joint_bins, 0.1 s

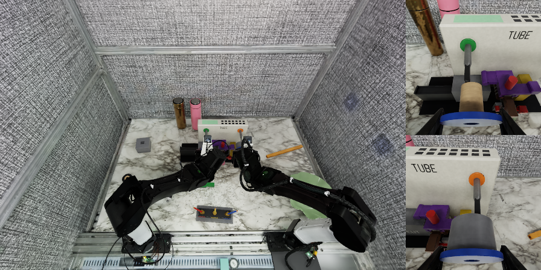R joints 43 79 46 -1 39 23, 349 -123 186, 90 -1 -43, -1 -100 1, 62. L joints -51 93 59 -3 -43 -27, 356 42 187, 90 -4 -43, -4 -100 0, 61. Camera -118 64 887, 63 0 -78, -1 -100 -1

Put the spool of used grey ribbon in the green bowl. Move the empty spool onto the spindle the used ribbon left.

128 128 128 128 128 128 57 128 128 128 128 128 128 56
